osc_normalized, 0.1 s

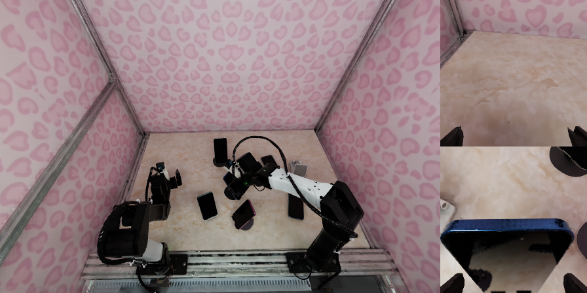R 314 -11 104, 32 41 -85, 77 -63 -1, 90. L 381 329 96, 93 12 -34, 13 -99 3, 91. Camera -113 57 885, 64 1 -77, -1 -100 -2

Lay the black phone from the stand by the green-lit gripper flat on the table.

[-0.001, -0.002, 0.002, 0.000, 0.000, 0.000, -1.00, 0.000, 0.000, 0.000, 0.000, 0.000, 0.000, -1.00]
